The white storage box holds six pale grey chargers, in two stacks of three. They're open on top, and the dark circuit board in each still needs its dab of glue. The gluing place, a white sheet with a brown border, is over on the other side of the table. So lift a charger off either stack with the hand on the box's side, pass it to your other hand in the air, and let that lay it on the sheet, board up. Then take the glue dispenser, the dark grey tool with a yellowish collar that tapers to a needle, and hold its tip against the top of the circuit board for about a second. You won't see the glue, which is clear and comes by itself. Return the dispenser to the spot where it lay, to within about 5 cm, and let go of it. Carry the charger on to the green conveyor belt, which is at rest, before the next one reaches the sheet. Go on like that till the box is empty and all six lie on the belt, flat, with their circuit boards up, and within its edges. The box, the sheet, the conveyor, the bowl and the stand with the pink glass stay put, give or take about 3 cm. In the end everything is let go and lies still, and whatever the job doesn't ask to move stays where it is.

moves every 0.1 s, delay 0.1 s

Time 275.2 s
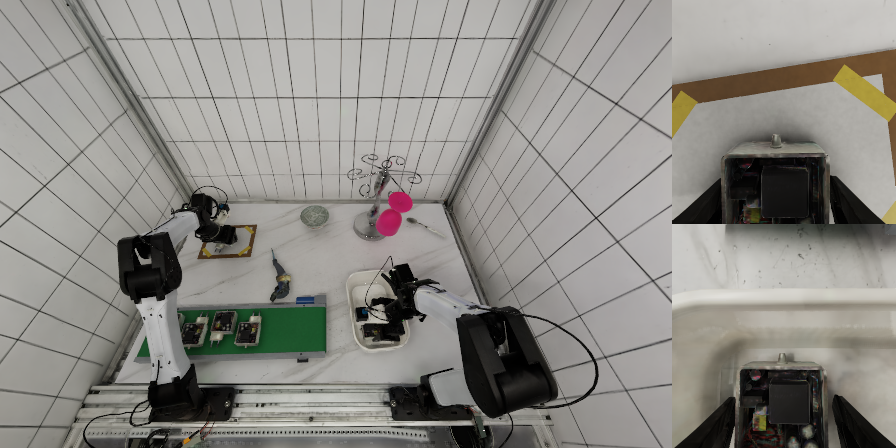C550 R526695311450586493488501599073 L391696396504593536599500489068

hold
hold
R501500500500500500494 L500500498499500500478
R501500500500500500494 L500500498499500500478
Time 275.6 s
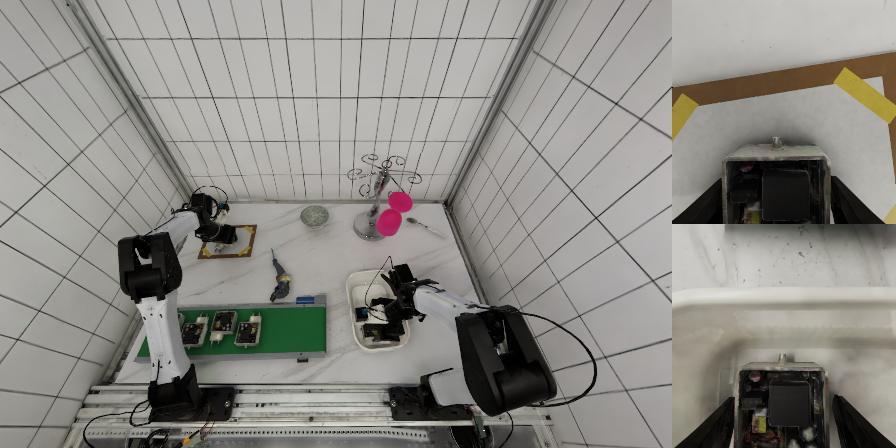C550 R526695311451587493488502599072 L391696396504593536599500489063

L500500498499500500488
L500500498499500500488
L500501498499500500488
hold
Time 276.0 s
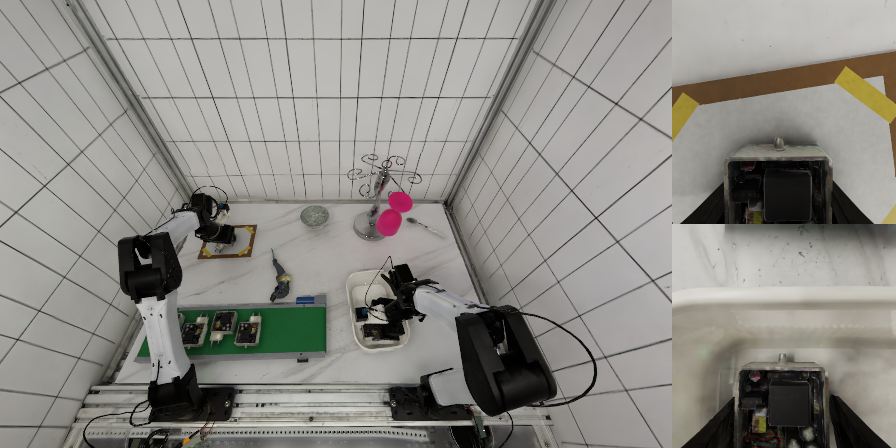C550 R526695311451587493488502599068 L391696396504593536599500489058

R500500500500500500478
R500500500500500500478
R500500500500500500487
R500500500500500500487
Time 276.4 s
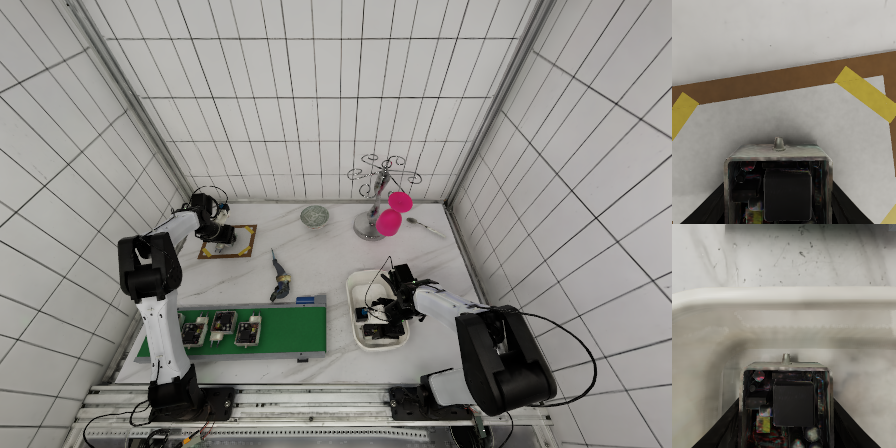C550 R526695311451587493488502599059 L391696396504593535599500489058

R500500500500500500487
L500489499
L500477499
R500493500 L502463498
R500487500 L503452499
